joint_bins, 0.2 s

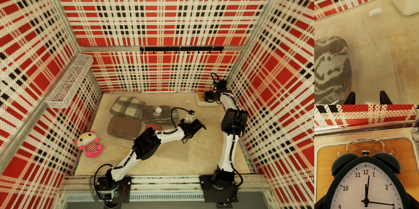R joints -10 137 122 -36 -4 -3, 608 -406 105, 61 -4 -79, -10 -99 -2, 85. L joints -62 139 110 -22 -45 -26, 383 -155 87, 83 -8 -55, -22 -96 -19, 31. Camera -119 54 892, 63 -1 -77, -1 -100 0

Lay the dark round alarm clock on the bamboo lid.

128 129 127 130 129 128 123 127 133 134 127 127 128 83
